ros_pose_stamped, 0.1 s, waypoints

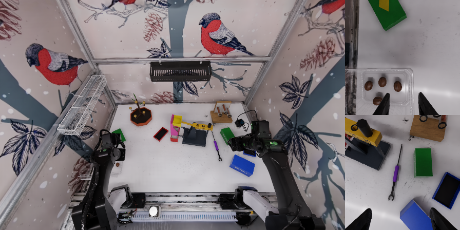R 255 -292 216, 55 15 -82, 27 -96 0, 76. L 223 377 113, 38 19 -90, 7 -98 -17, 35. Camera -121 34 899, 64 2 -77, 1 -100 -2
right_pose: {position: {x: 0.2552, y: -0.2922, z: 0.2156}, orientation: {x: -0.946, y: -0.128, z: -0.296, w: 0.041}}
right_gripper: {position: 0.0758}
left_pose: {position: {x: 0.2227, y: 0.3768, z: 0.1129}, orientation: {x: -0.975, y: -0.019, z: -0.198, w: 0.093}}
left_gripper: {position: 0.0349}

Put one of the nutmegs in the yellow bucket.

right_pose: {position: {x: 0.2552, y: -0.2920, z: 0.2154}, orientation: {x: -0.946, y: -0.127, z: -0.295, w: 0.042}}
right_gripper: {position: 0.0757}
left_pose: {position: {x: 0.1961, y: 0.4221, z: 0.1029}, orientation: {x: -0.987, y: -0.018, z: -0.117, w: 0.110}}
left_gripper: {position: 0.0345}
